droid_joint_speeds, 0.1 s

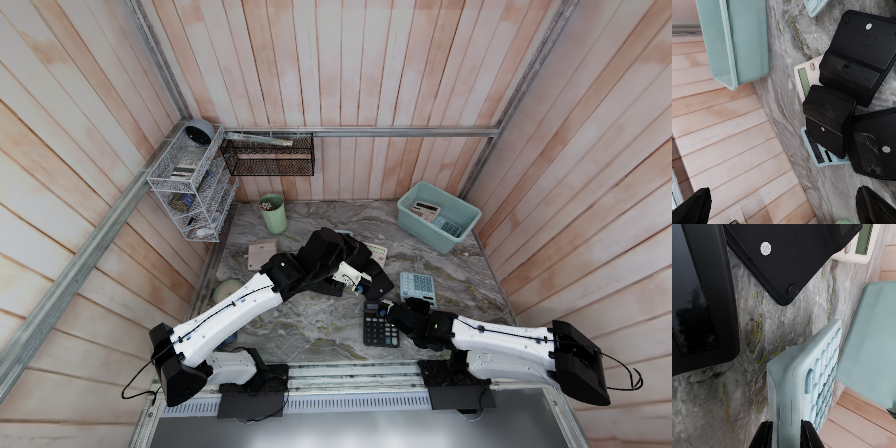R joints 61 60 24 -33 48 -27, 197 -198 81, 75 -15 -64, 63 -13 77, 15. L joints -50 74 74 -39 -5 87, 254 22 283, 57 -53 -63, -44 45 -78, 86. Camera -120 66 893, 63 -2 -78, -3 -100 0

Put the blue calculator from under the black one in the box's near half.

[-0.38, 0.03, 0.55, -0.47, -0.19, -0.67, 1.00, 0.00, 0.00, 0.00, 0.00, 0.00, 0.00, 0.00]
